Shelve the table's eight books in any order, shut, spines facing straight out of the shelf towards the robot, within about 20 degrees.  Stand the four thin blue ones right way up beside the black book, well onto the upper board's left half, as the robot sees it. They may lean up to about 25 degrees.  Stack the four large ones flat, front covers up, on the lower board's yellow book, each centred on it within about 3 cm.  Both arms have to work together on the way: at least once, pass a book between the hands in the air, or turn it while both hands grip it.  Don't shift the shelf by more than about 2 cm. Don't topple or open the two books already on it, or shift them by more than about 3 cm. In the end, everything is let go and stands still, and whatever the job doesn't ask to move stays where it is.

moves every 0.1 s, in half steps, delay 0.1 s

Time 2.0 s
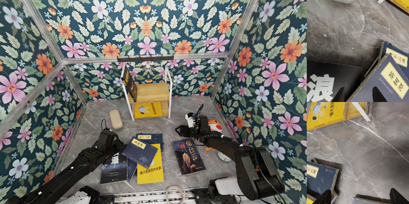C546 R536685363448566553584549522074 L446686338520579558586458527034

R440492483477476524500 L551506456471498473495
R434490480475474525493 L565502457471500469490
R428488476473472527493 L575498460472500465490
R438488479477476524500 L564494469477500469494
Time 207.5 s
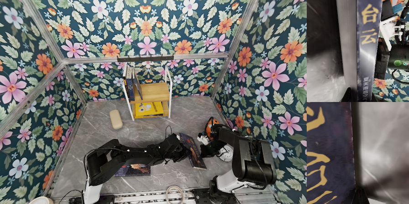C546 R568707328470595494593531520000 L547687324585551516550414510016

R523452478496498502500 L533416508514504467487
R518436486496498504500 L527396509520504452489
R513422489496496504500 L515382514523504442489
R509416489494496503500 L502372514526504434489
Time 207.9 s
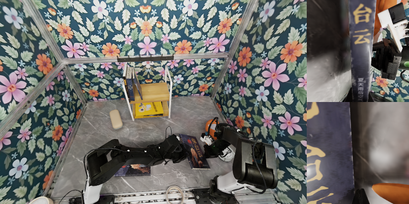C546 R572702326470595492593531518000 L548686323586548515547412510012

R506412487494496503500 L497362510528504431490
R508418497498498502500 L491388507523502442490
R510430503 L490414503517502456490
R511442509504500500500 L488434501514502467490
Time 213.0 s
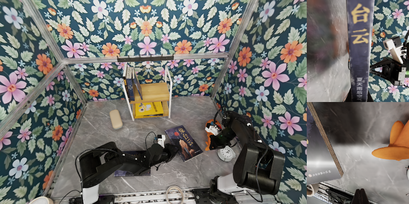C546 R574682330469595493593532520000 L533681331585524547523403508011

L444474552504442486490
L444476552502448486490
L446476550501454488490
L450476547501458488490
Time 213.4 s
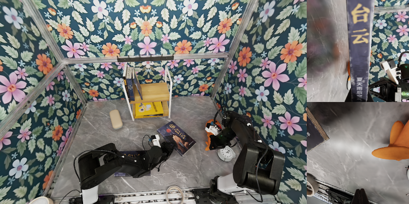C546 R574682330469595493593532520000 L526680338571522566520403511011

L451480545503460488490
L452482549503456490490
L450482555503450490490
L443490556501444494490
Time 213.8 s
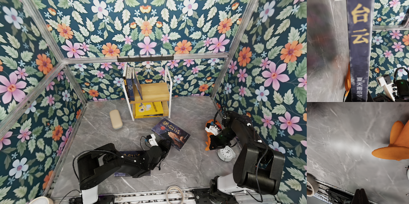C546 R574682330469595493593532520000 L520679343559520578516402512011

L441500558500440498490
L442508552498440500490
L440518546498442504490
L434528549495440506490
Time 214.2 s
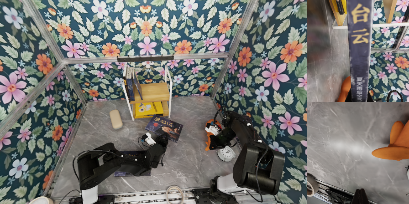C546 R574682330469595493593531520000 L513674351539515591509401513011

L432534549495442507490
L441534542495452509490
L444534536495454509490
L448534528495458509490
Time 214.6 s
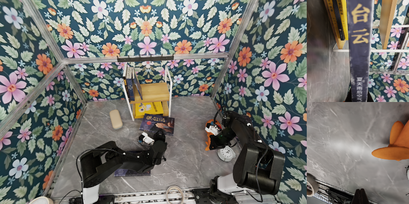C546 R575682330469595493593531520000 L506673357517514598506401514011

L455534525495462509490
L460536520495468511490
L467526524498472504490
L474516531500474496490
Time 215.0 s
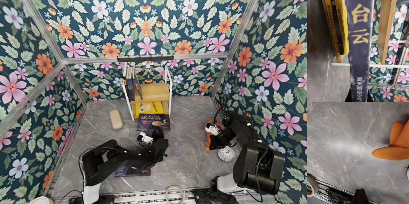C546 R575682330469595493593531520000 L501673361503514599503401514011

L481518526498478496490
L484522518498484500490
L487532507495488506490
L490536503493492507490
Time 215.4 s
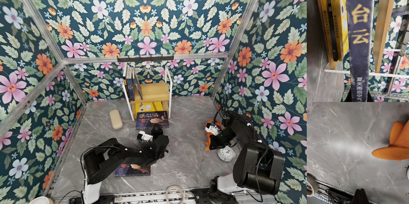C546 R575682330469595493593531520000 L500670364497511599496401511011

L490536503493492509490
L492536503493492509490
L492532503495494509490
L494522501495496506490
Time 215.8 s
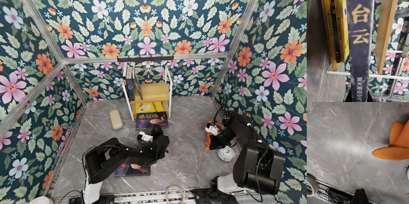C546 R575682330469595493593531520000 L499672364495512599497401512011

L494508501
L496500500
hold
L500496500
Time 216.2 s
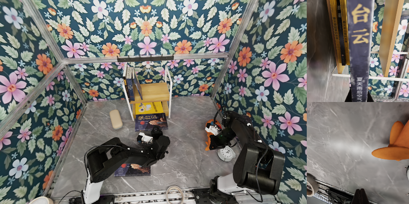C546 R575682330469595493593531520000 L498676364493514599500401514011

L500494500
L500494500
L500494500
L502494500
L502496500
L500496500
L500496500
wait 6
L509486523506506499490
L519476546511512495490
L518478572511512495490
L518494587508514497490
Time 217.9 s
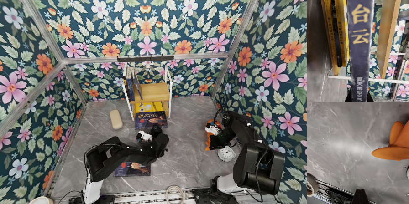C546 R575682330469595493593531520000 L498672368493512599498401512011

L519512561504514502490
L520526559499514508490
L519528565499514508490
L521522563499512506490
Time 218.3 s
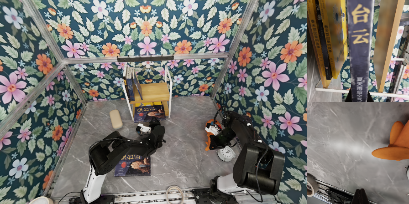C546 R575682330469595493593531520000 L497672380493510599497400509011

L516528570497512506490
L510534576495510507490
L513534566495510509490
L512536568495510509490
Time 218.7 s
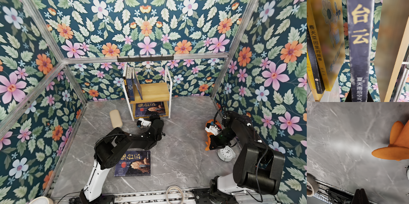C546 R575682330469595493593531520000 L496672392493509599497400509011

L512536570495510507490
L515534566497510506490
L511534560498510504490
L511534542500510504490
